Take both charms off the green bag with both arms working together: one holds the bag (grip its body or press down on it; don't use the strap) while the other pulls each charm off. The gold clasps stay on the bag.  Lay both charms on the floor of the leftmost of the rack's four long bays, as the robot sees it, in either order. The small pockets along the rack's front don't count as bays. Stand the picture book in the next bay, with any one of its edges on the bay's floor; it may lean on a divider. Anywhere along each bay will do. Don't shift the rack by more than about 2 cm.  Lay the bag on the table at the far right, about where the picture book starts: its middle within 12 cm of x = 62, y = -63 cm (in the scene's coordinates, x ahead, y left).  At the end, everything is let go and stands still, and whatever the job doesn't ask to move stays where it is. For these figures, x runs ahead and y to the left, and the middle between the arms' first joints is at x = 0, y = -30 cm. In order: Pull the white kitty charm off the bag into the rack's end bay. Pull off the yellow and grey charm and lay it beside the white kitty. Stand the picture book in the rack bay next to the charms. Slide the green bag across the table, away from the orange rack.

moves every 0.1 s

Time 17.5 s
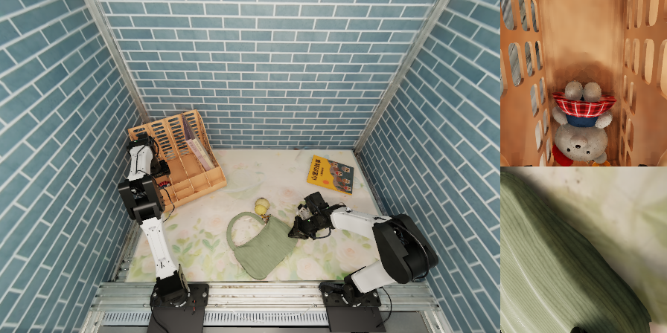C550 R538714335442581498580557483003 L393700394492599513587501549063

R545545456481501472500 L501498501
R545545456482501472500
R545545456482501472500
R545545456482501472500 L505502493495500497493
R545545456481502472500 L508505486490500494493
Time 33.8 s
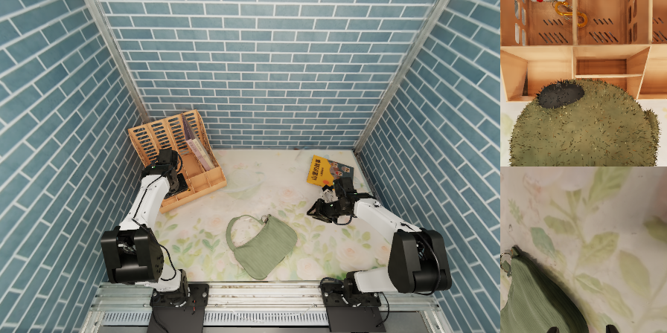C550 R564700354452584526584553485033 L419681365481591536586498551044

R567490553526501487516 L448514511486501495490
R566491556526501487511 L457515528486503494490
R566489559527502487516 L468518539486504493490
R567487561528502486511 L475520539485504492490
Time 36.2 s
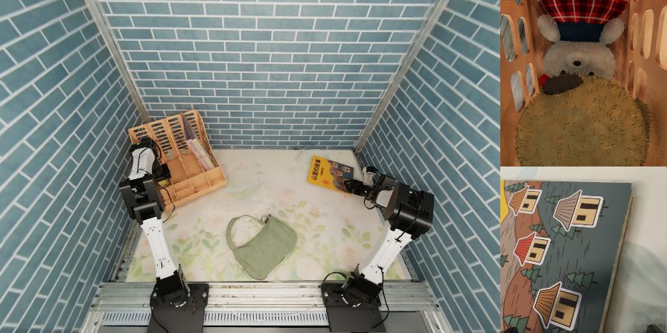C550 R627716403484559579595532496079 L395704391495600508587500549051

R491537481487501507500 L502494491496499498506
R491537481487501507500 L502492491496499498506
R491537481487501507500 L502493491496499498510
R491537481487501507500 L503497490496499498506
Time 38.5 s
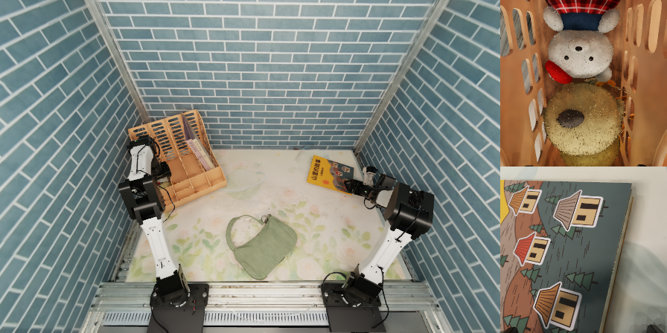C550 R627716403484559579595532496079 L395700390496600506587501549062

R491537481487501507500 L501503495
R491537481487501507500 L500502497
R491537481487501507500 L500501497
R491537481487501507500 L500501497
R491537481487501507500 L500501497
R491537481487501507500 L500501497
R492527489492498505500 L500488497502499501500
R492516497497495503500 L500474497506499503500
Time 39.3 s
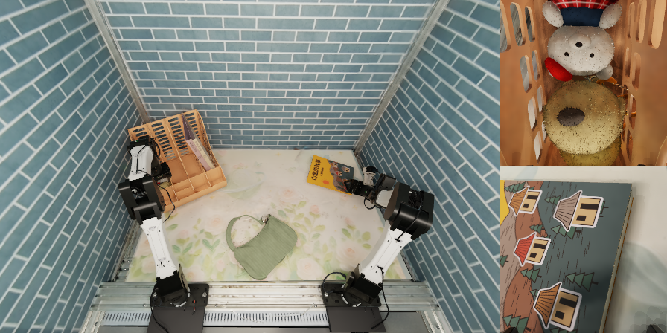C550 R627716403483558580595532496079 L395700390496600506587501549062

R484516499496495504500 L507464489511501505500
R476516501496495504500 L513460483515503507500
R476516500495496504500 L514467485515504507500
R472516505495496504500 L516477489516506507500
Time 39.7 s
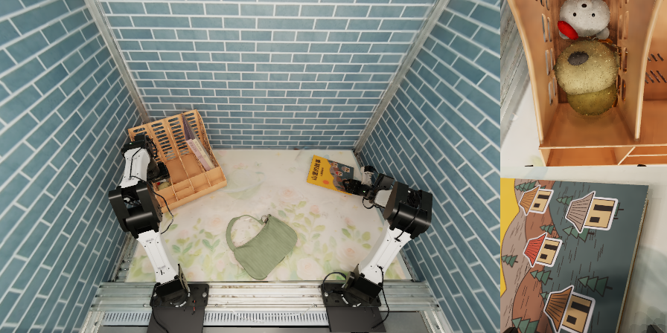C550 R624716405481558580595532500079 L399688381492598517587499549062

R472516507495497504500 L521490490515508507500
R474516509495498504500 L527499482513509506500
R480516507495499504500 L519497492512507505500
R478515509495499504500 L518492494514507506500
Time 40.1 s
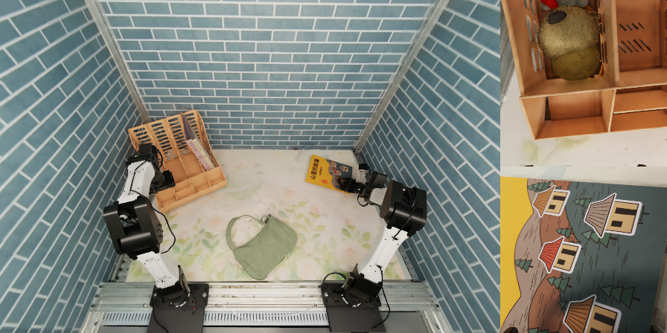C550 R619716408480557580595531501079 L407687372490596527591498542062

R475515511495499504500 L519491493516508506500
R471515515495499504500 L527495483515509506500
R474515511495498504500 L520493490513507505500
R474515511495498504500 L522491497514506503500
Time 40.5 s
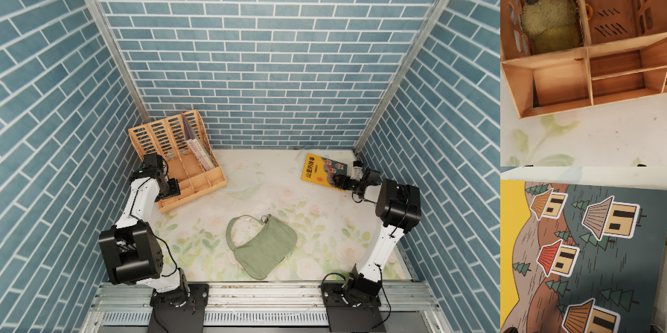C550 R614716412480557580595531502079 L414686364489592537593497536062

R475515510495499504500 L527493499513505501500
R472515513495499504500 L536497492513505499500
R475515509495499504500 L528496496511503499500
R472515509495498504500 L528494506510499494500
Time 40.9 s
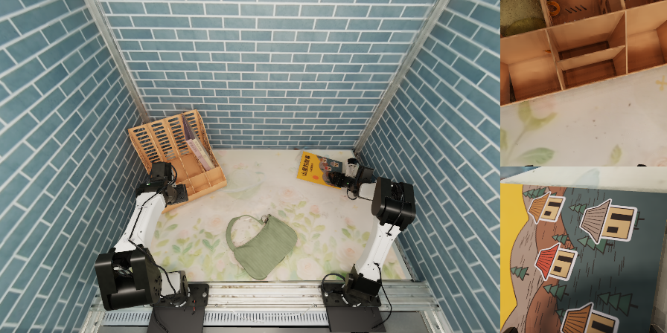C550 R609716416479557580595531503079 L424685360491588547596494529062

R471515509494498504500 L533496516509496489500
R470515511494498504500 L539499517508496486500
R464515513494498504500 L542501521506494482500
R462516514494498503500 L541501525505492480500
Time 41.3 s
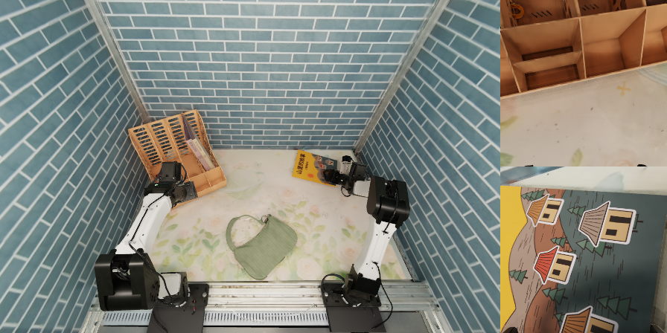C550 R602716421479557580595531503079 L435683363500585552593481531062

R467516510495498503500 L533500525504492482500
R467516511495498503500 L535499529504492481500
R467516511494498503500 L537494533505491479500
R471516510494498503500 L534493532506493482500
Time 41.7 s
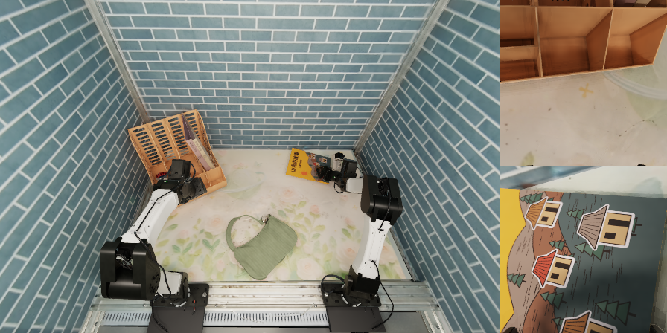C550 R595716426478556580595531504079 L446685369511584553586466537062

R466517510494498503500 L537493533506492480500
R464517511494498503500 L539494534505492479500
R468517509494498503500 L535493531505493481500
R466517510494498502500 L537493533505493480505
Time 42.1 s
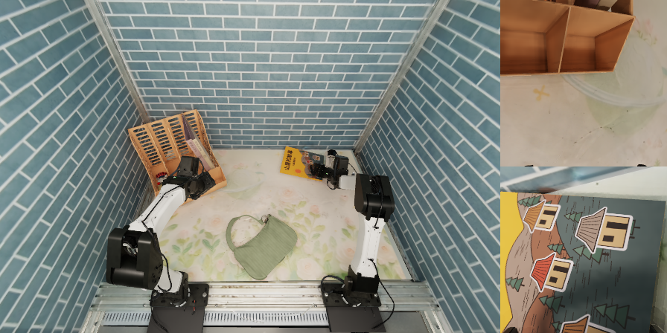C550 R587716430477556579595531506079 L455684375521580556577451542063

R465518510494498502500 L539492533505492479505
R470518508494498502500 L536492531505494481500
R466518509494498502500 L539492532506493480500
R465518509493498502500 L540492534506493479500
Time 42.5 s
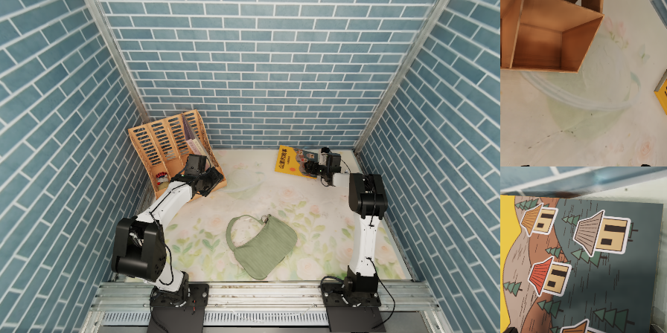C550 R581716434476556579595531506079 L464684380529576558566440546066

R468518508493498502500 L536492532506494481500
R466519508493497502500 L539492533505494480500
R465519509493497502500 L541490534506493478500
R469519507494498502500 L537489531506494481500
